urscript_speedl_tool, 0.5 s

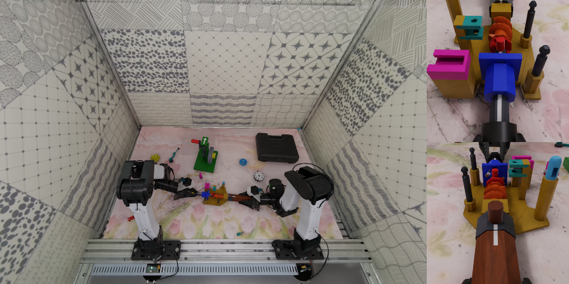R 158 865 337, -96 26 11, 12 1 99, 32. L -90 857 363, 88 46 -9, -9 -1 -100, 24. Camera 888, 1 77 64, 100 -2 0

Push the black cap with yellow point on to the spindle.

speedl(in_tool([0.000, 0.000, 0.000, 0.00, 0.00, 0.00]), a=5) # right
rq_move(255) # right
speedl(in_tool([0.000, 0.000, 0.000, 0.00, 0.00, 0.00]), a=5) # left
rq_move(255) # left
